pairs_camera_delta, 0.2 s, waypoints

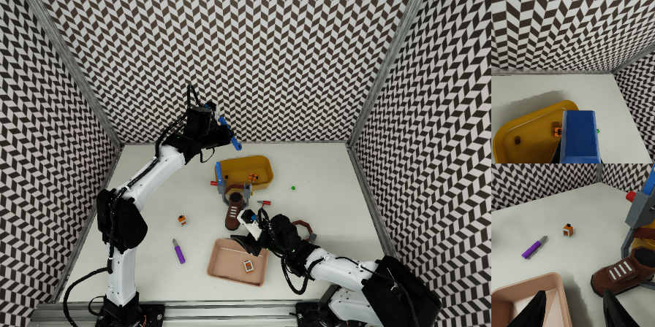R -22 217 801, -82 -12 57, 49 -65 57, 53. L -57 -107 883, 53 -22 82, 82 -10 -56, 12. Camera 892, -1 -63 -77

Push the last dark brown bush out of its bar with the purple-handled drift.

R: position x=-41 y=+4 z=-8 rotation rx=-1.2 ry=+8.5 rz=+8.9 grip=-12 | L: position x=-21 y=+13 z=+35 rotation rx=+0.4 ry=+14.6 rz=-0.4 grip=-12
